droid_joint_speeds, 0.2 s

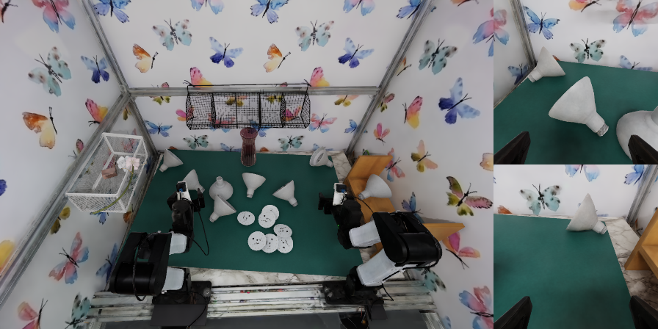R joints 3 92 14 62 5 -4, 369 -305 100, 96 -4 -28, -3 -100 7, 92. L joints -2 78 11 54 -13 -2, 352 331 140, 96 18 -21, 18 -98 -2, 92. Camera -149 81 885, 66 0 -75, 0 -100 1

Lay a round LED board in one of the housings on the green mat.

[0.12, -0.13, 0.04, -0.44, 0.10, -0.08, 0.00, 0.04, -0.09, 0.01, -0.24, 0.18, 0.08, 0.00]
